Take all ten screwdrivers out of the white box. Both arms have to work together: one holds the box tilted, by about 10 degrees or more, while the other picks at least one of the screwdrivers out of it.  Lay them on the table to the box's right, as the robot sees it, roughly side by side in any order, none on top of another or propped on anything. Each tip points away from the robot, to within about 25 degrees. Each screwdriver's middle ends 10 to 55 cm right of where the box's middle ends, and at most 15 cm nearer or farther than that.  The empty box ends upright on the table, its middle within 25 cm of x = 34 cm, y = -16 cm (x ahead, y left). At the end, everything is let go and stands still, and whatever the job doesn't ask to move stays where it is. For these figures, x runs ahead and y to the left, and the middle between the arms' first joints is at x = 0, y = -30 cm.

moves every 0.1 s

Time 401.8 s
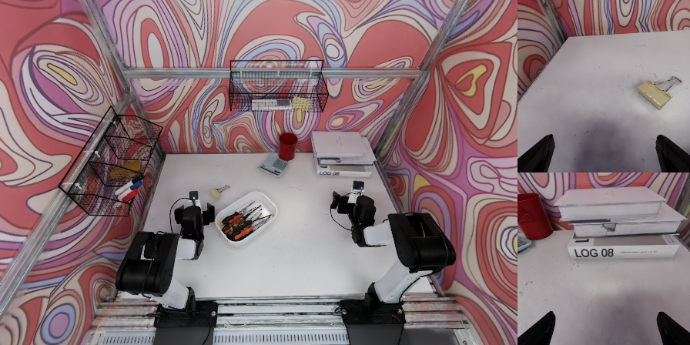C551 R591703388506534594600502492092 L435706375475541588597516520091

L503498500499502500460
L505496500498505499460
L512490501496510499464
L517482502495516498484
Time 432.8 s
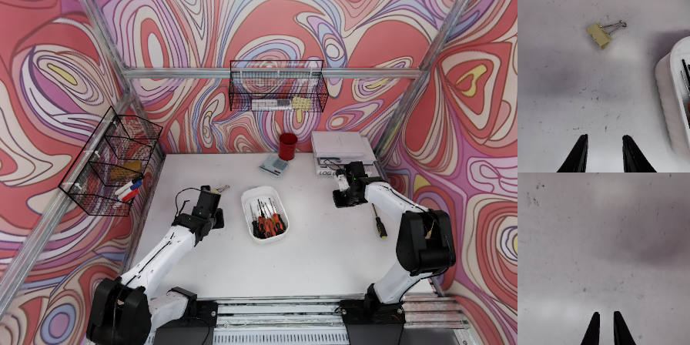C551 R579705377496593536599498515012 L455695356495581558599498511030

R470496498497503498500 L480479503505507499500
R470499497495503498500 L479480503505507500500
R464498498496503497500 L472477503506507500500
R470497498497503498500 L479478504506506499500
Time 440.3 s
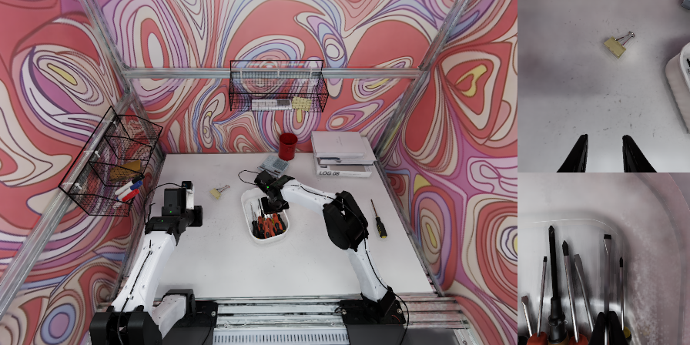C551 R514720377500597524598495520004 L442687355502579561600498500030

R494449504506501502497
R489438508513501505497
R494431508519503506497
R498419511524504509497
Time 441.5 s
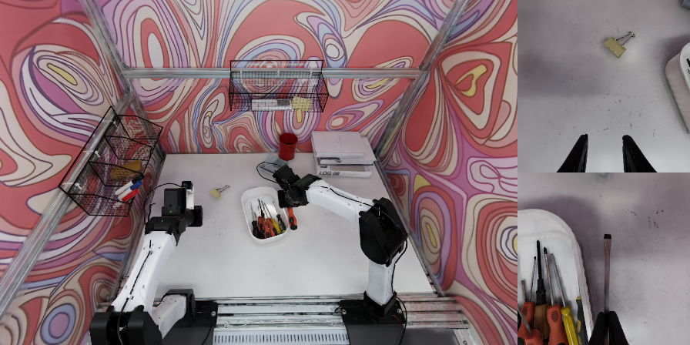C551 R531702377500591542600496509004 L442687355502579561600498500030

R529477510508501503497
R531480509508500503497
R540484506507500503497
R532481506507499503497
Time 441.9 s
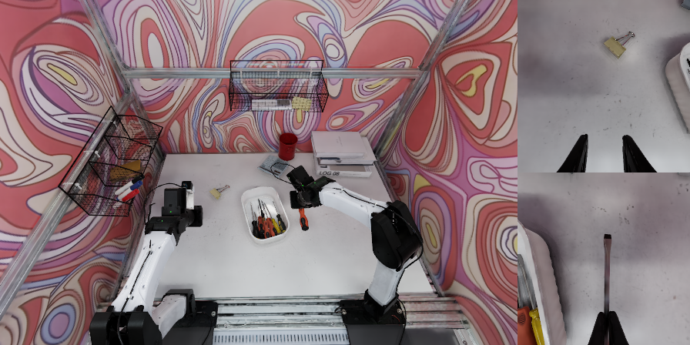C551 R543704377503590543600495505004 L442687355502579561600498500030

R529480508507498504497
R528482508507497504497
R535486505506498504497
R529485506506498503497
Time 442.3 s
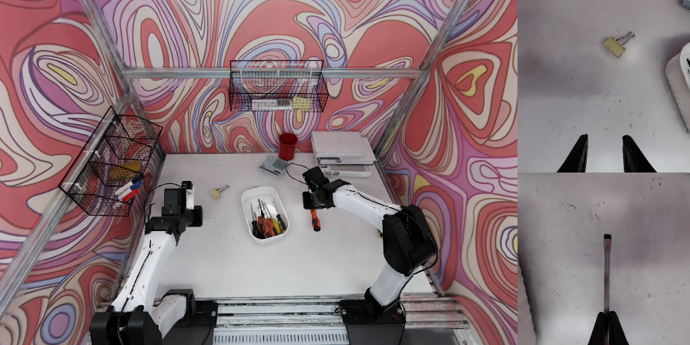C551 R555705376503590543600495503004 L442687355502579561600498500030

R528484507506497503497
R528484507507496503497
R537487505506497503497
R530486505506497503497
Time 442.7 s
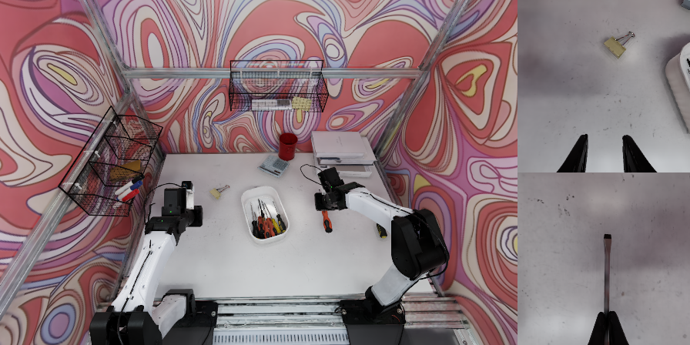C551 R567707376504591542600495502004 L442687355502579561600498500030

R528485507507497503497
R528486507507496502497
R536488506507496502497
R529486507507497502497
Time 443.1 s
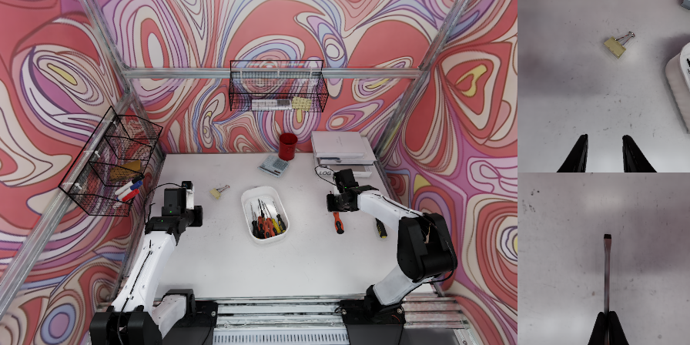C551 R579709375505591542600495500004 L442687355502579561600498500030

R528487507507496502497
R529487507507495502497
R536489506507496502497
R530487506507497501497
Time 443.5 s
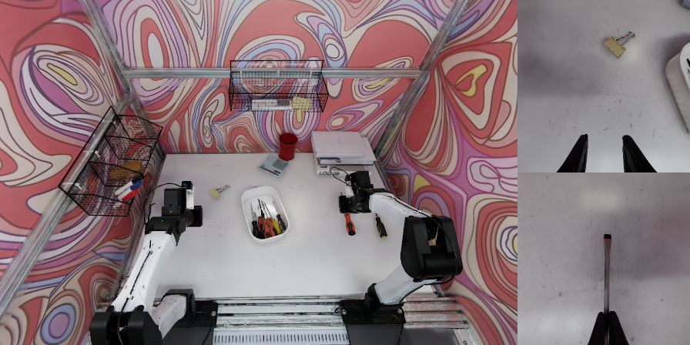C551 R591711374505591541600495498004 L442687355502579561600498500030

R528486507507496501497
R529487507507495501497
R535489507507495501497
R530490506506496500497
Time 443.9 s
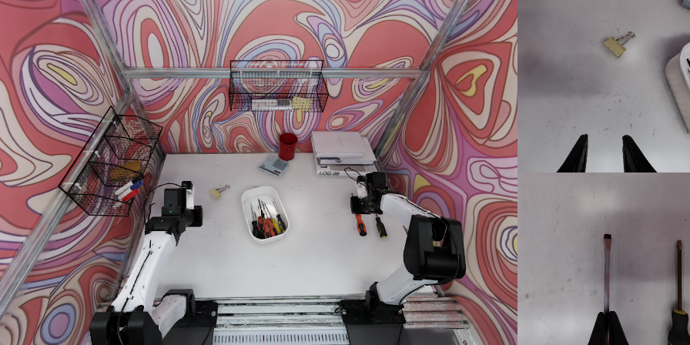C551 R602712374505591542600496497004 L442687355502579561600498500030

R528493507506495500497
R529496507506495501497
R535499508506496501497
R526497507505496500497
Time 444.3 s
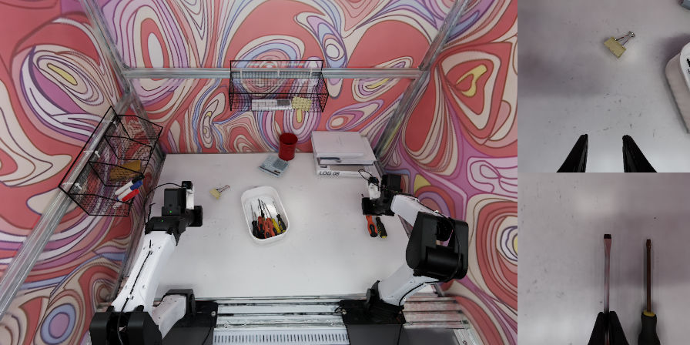C551 R613713374506590542600496495004 L442687355502579561600498500030

R518500510506495500497
R514501513507494500497
R512502513507495500497
R509505510506496500497
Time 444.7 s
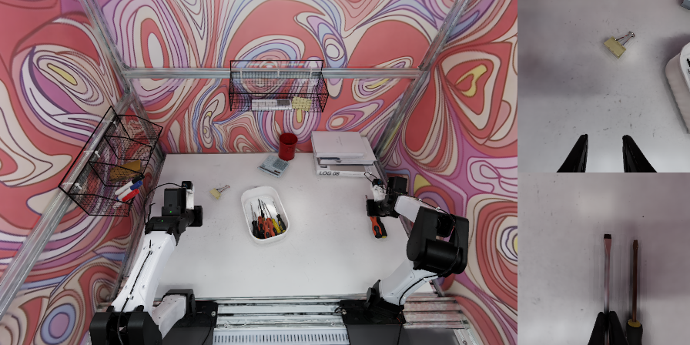C551 R618717375505590543600495497004 L442687355502579561600498500030

R503504508506496500497
R499504507505496500497
R499503507505497501497
R500499508505497501497
